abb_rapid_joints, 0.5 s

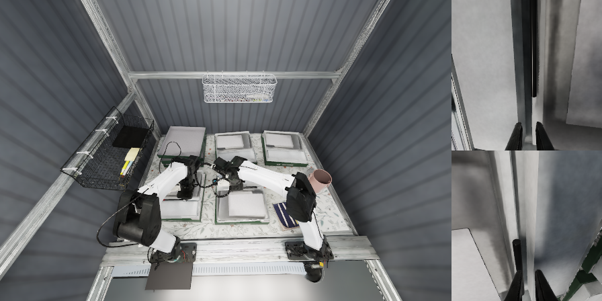R joints 53 124 106 -71 16 -37, 291 6 92, 22 -16 -96, 98 1 22, 12. L joints -14 93 65 -74 -7 -103, 226 268 87, -17 17 -97, 98 -3 -18, 11. Camera -46 68 798, 63 0 -78, -1 -100 -1
T_ROB_R: MoveAbsJ [52.9,123.8,106.3,-70.8,16.5,-37.1], vmax, fine, tool0;
T_ROB_R: g_MoveTo 12.0;
T_ROB_L: MoveAbsJ [-14.5,92.5,64.7,-73.7,-7.0,-103.1], vmax, fine, tool0;
T_ROB_L: g_MoveTo 11.5;

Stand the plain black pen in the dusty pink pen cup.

T_ROB_R: MoveAbsJ [52.9,123.8,106.3,-71.6,16.5,-37.1], vmax, fine, tool0;
T_ROB_R: g_MoveTo 11.8;
T_ROB_L: MoveAbsJ [-14.2,92.6,64.4,-75.4,-6.9,-103.3], vmax, fine, tool0;
T_ROB_L: g_MoveTo 11.8;
